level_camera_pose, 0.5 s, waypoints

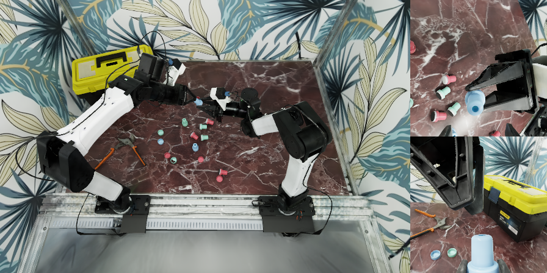R -29 691 496, -98 0 20, 20 -13 97, 24. L -71 640 484, 67 68 31, 73 -53 -42, 44. Camera 879, -2 89 46, 100 2 0
R493673374402500520520487597024 L482660371567568531573447458044

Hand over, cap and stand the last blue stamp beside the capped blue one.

R493673374402500520520487597000 L484662373565569531575448459044
